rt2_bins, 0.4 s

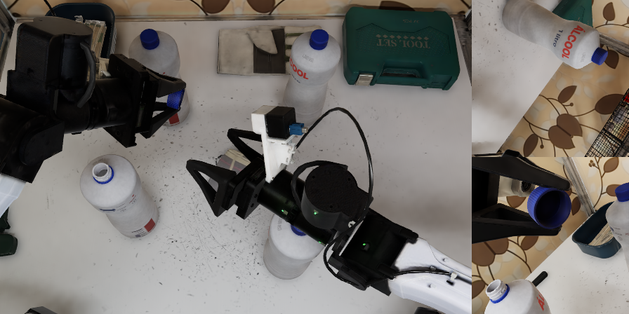R 249 30 301, 58 81 -7, 70 -54 -47, 90. L 318 89 338, 46 -66 -59, 59 -28 76, 30. Camera -1 -2 854, 40 1 -92, 0 -100 -1

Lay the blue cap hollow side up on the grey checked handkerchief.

0 145 120 139 142 133 143 1 130 125 131 109 133 126 216
